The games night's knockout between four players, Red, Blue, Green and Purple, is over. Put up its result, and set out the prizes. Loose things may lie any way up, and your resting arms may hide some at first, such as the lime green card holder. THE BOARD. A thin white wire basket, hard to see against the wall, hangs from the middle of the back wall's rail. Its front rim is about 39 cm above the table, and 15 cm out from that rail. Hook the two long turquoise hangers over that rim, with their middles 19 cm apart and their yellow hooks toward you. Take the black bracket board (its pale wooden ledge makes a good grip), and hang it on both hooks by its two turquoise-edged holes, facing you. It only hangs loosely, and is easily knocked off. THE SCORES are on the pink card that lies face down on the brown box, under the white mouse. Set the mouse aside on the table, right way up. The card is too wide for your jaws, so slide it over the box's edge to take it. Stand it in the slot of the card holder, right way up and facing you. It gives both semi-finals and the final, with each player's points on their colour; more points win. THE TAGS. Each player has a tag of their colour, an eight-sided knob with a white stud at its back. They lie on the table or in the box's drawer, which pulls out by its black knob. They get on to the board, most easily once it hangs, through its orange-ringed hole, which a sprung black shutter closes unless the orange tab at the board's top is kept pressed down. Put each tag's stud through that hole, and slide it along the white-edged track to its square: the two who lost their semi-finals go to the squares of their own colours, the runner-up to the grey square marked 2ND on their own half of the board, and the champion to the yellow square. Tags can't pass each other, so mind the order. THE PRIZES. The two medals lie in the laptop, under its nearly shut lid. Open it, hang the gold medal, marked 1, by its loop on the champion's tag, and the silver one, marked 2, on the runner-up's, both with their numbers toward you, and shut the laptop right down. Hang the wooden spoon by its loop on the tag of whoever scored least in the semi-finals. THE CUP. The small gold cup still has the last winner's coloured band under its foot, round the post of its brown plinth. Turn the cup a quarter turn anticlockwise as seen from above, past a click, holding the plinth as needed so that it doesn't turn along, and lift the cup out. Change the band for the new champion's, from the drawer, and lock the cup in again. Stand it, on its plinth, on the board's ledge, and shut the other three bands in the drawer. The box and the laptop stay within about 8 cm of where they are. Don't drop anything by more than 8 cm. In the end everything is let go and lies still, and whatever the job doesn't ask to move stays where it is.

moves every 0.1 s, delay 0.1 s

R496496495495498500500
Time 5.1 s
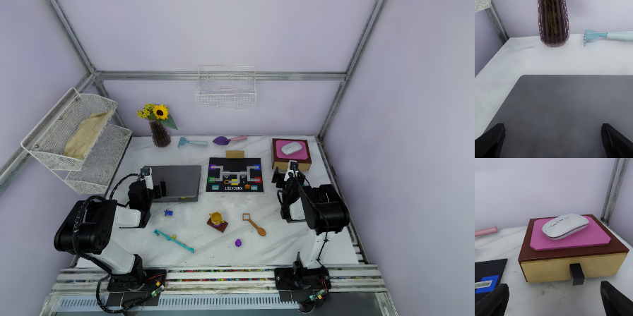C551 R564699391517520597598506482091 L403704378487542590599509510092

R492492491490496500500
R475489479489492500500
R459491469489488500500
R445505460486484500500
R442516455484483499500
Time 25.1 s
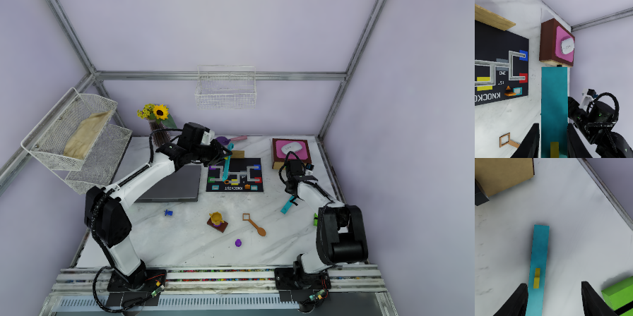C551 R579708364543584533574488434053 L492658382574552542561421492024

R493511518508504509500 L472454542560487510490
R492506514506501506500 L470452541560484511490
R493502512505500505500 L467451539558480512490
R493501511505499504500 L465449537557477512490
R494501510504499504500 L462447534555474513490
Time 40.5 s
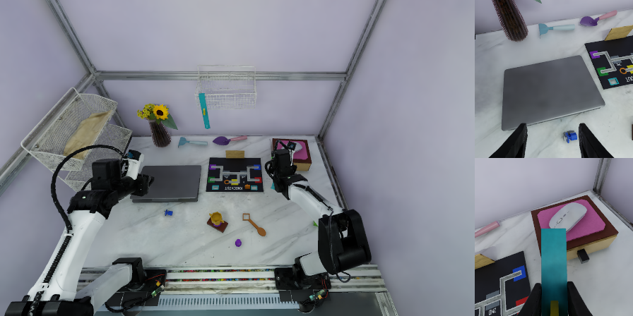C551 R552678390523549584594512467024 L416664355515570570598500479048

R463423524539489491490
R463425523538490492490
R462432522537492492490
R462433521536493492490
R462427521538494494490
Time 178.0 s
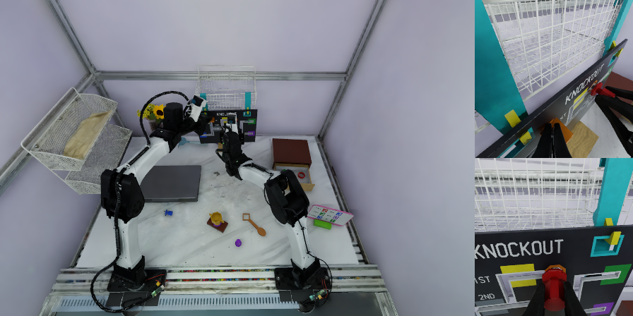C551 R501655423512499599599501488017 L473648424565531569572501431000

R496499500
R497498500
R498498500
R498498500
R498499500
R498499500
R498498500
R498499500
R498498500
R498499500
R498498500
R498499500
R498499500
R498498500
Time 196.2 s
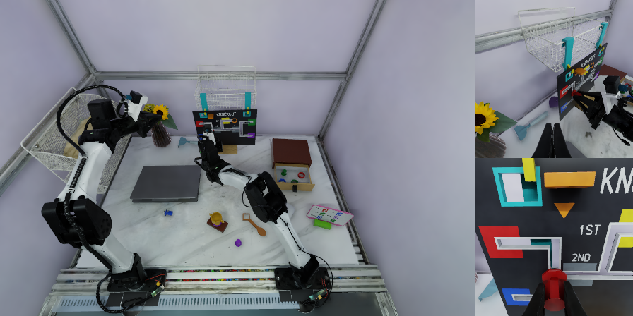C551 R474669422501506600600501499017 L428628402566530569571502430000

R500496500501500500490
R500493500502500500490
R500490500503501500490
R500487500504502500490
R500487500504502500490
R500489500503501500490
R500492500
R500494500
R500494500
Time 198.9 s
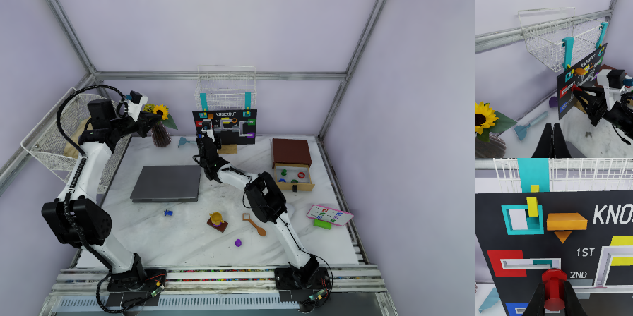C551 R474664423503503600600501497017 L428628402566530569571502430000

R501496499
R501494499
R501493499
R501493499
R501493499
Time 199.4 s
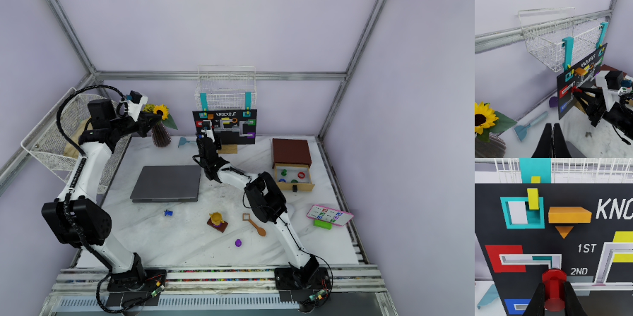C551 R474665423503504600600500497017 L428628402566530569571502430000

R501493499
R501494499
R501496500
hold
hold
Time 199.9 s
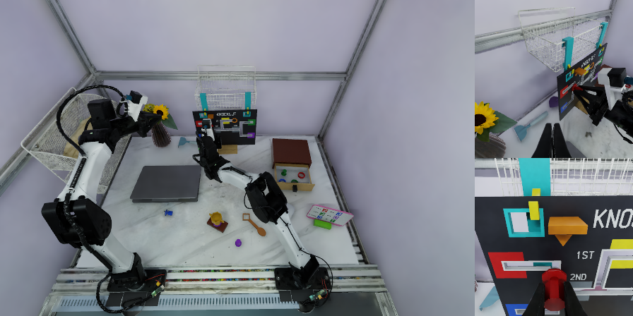C551 R474663423502503600600500498017 L428628402566530569571502430000

hold
hold
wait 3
R501502500
R501503500
R500503500
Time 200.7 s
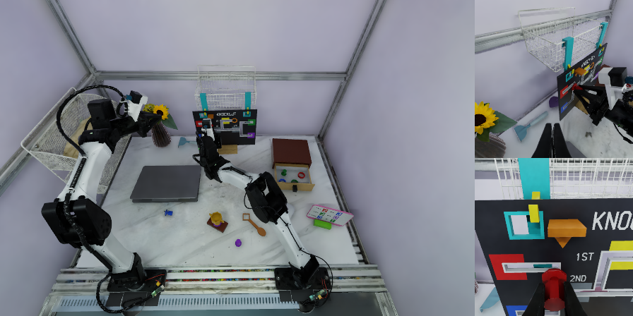C551 R474662423502503600600501498017 L428628402566530569571502430000

R499499500
R497495500498500499490
R494491500497500499490
R493487501496500499490
R493489500497500500490
R494497499
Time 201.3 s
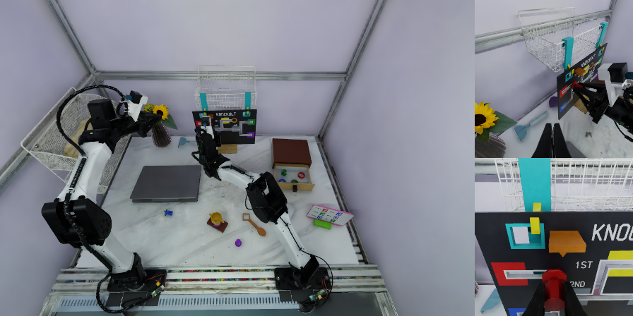C551 R474659423502504600600501498017 L428628402566530569571502430000

R495503498
R496501499
R496501499
R496500499
R496501499
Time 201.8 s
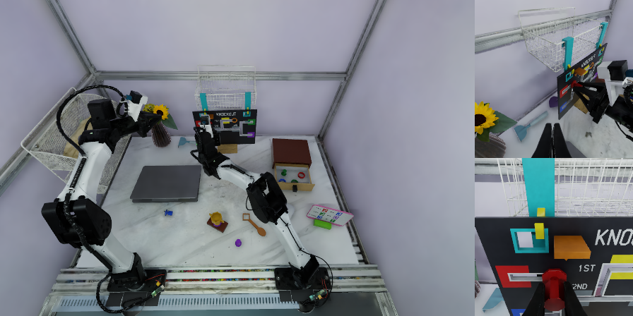C551 R473659423502505600600500498017 L428628402566530569571502430000

R497501499
R497501500
R498501500
hold
R499502501
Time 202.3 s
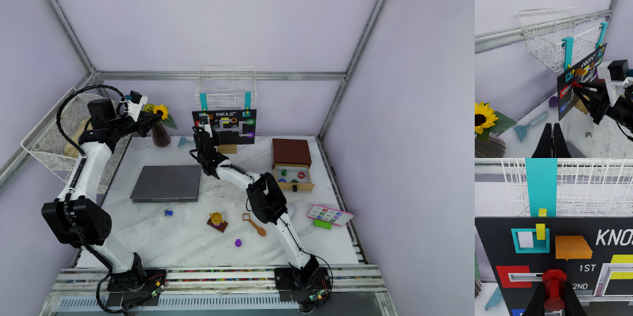C551 R472658423502506600600500498017 L428628402566530569571502430000

R500502501
R500502501
R499502501
R499502501
R500502501
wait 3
R501503501500498500490
R501505500500497500490
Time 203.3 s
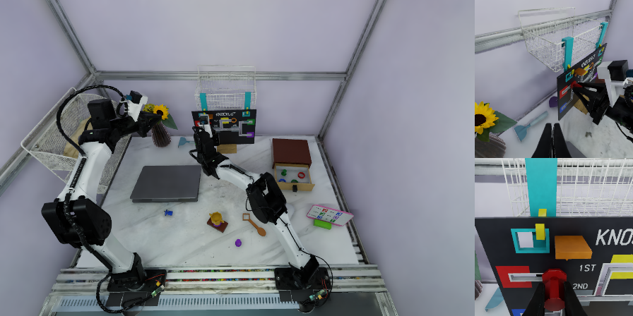C551 R472658423502506600600501498017 L428628402566530569571502430000

R501505500
R502506500
R503505500
R503505500
R503505500
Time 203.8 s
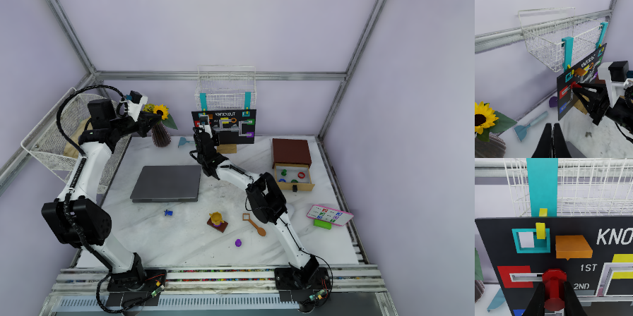C551 R472659423500504600600502500017 L428628402566530569571502430000

R503504500
R503503499
R503503499497500498490
R503503499497500497490
R502503499497500497490
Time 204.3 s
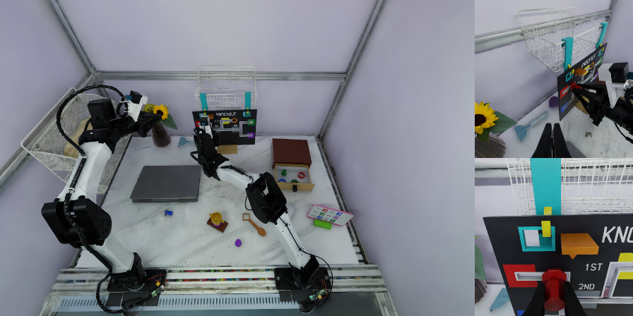C551 R471659423499504600600503501017 L428628402566530569571502430000

R502503500498501498490
R502503500
R502503501
R501503501
R501503501
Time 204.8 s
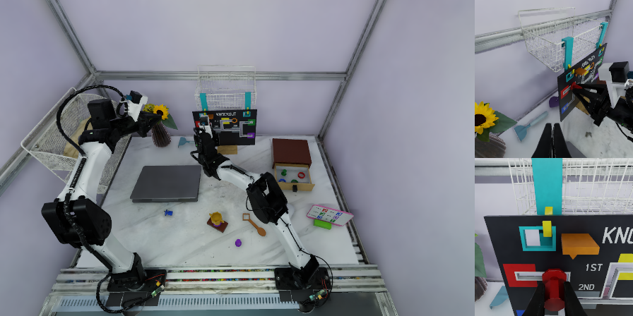C551 R471659422498505600600502502017 L428628402566530569571502430000

R501503501
R501503501
R501502501
R501503501
R501503501
R501502500
R501502501
R501502501
R501502500
R501502500
R501502500
R497499500
R494496500
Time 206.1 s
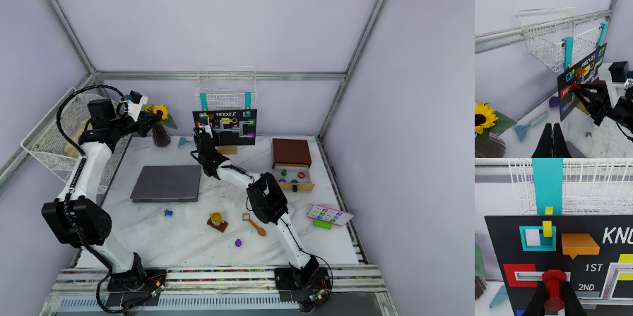C551 R472659422499506600600501501017 L428628402566530569571502430000

R489496500
R484496500
R480497501502498502490
R476497499503497503490
R473496497503495504490
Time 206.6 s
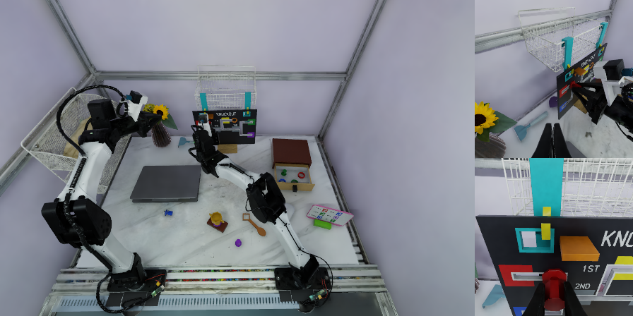C551 R472659424504509600600497496017 L428628402566530569571502430000

R471497497503495504490
R473497497503494504490
R473498497503494504490
R474499497503494504490
R472499497503494504490
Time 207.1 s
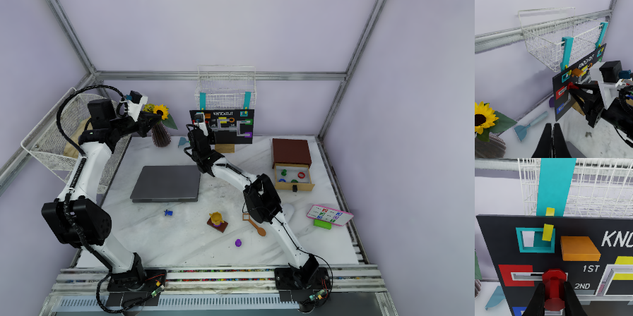C551 R469658423505509599600497495017 L428628402566530569571502430000

R474500497503493504490
R477501497503493504490
R479502497503493504490
R479503497503493504490
R479504497503493504490
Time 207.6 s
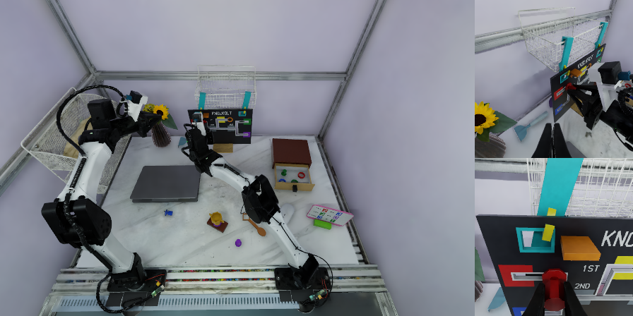C551 R467657423506508600600497495017 L428628402566530569571502430000

R479504497503493504490
R480504497503493503490
R481504497502493503490
R481504496502493503490
R482504496501493502490
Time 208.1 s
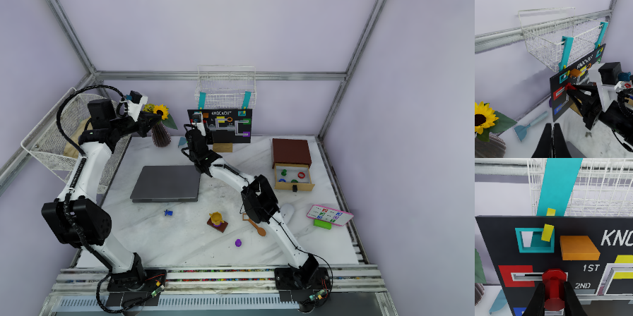C551 R467657424505506600600500495017 L428628402566530569571502430000

R484504496500494501490
R492502498500497500490
hold
R505498502
R506498502
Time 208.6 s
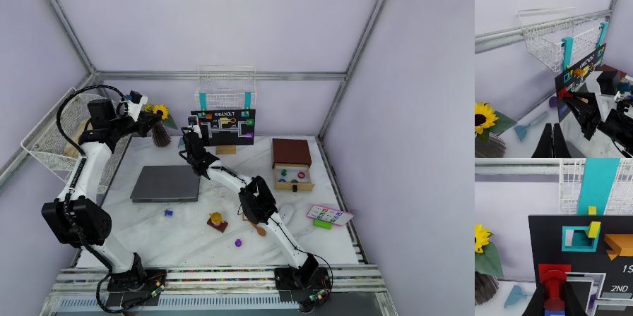C551 R460659422498506600600501502017 L428628402566530569571502430000

R506499502
R505499502
R505499502
R505498502
R505499502
R504499501
R503498501
R502498500
R502498500
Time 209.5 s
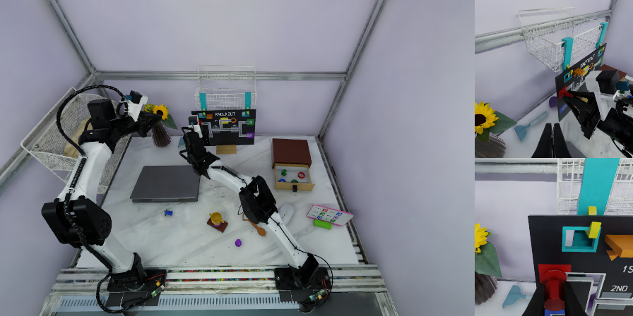C551 R461659423498506600600500502017 L428628402566530569571502430000

R502498500
R502498500
R501498500
R502498500
R501498500
hold
R501499502503502501490
R501499504506503501490
R500499504506503501517
R500498503505502501517
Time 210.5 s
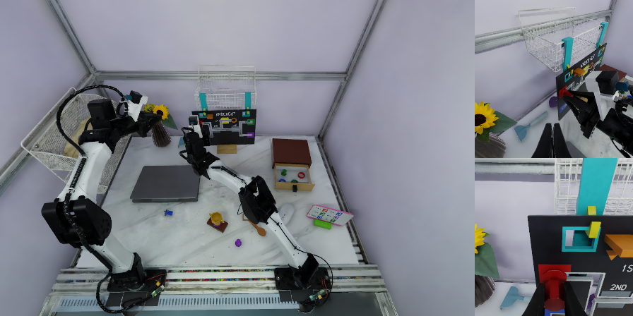C551 R462659423500504600600500500018 L428628402566530569571502430000

R500498502503501501515
R500494501503501502500
R500492500503500502500
R499492500503500502500
R499494500503500502500
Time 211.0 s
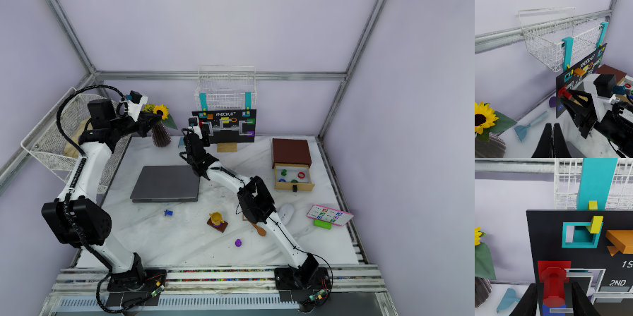C551 R462660424501503600600500499033 L428628402566530569571502430000

R499495500
R499498500
hold
hold
hold
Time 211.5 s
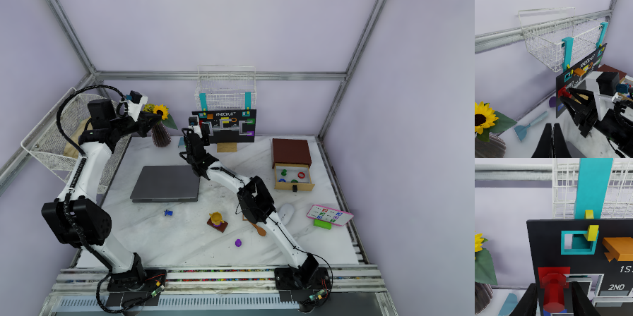C551 R462659424501501600600501499033 L428628402566530569571502430000

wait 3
R499503485498498496500
R499505470496496492500
R504515449489488478500
R509507435486482469500
R519495429485477467500
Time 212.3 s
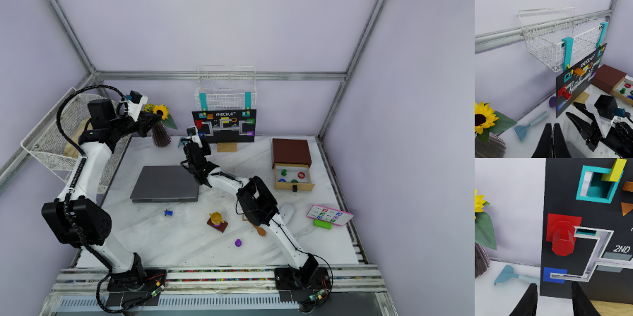C551 R462673412495516599597479508033 L428628402566530569571502430000

R526493429485475467500
R531507429483474466500
R532524427480473463500
R532535425478472462500
R533538423477471462500
